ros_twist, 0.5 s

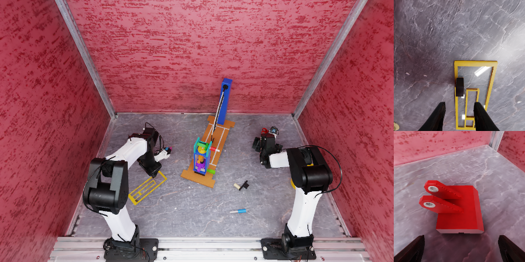R 498 -335 37, 78 -36 -52, -41 -91 1, 88. L 311 265 60, 1 0 -100, -71 -70 -1, 34. Camera -127 61 893, 64 -1 -77, 0 -100 1

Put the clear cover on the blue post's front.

right_twist: {linear: {x: 0.000, y: 0.000, z: 0.000}, angular: {x: 0.00, y: 0.00, z: 0.00}}
right_gripper: {position: 0.088}
left_twist: {linear: {x: 0.001, y: -0.001, z: -0.038}, angular: {x: -0.02, y: 0.01, z: 0.00}}
left_gripper: {position: 0.035}
